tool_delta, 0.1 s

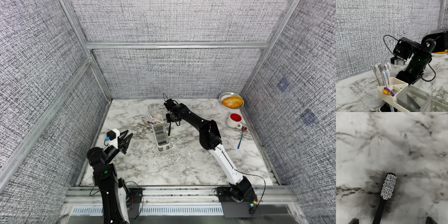R 28 833 627, -8 91 40, 98 0 19, 59. L -211 605 365, 56 -4 83, 83 2 -56, 29. Camera 853, -1 76 65, 100 1 0

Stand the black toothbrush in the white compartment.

R504501501499501501501 L500500500500500500501
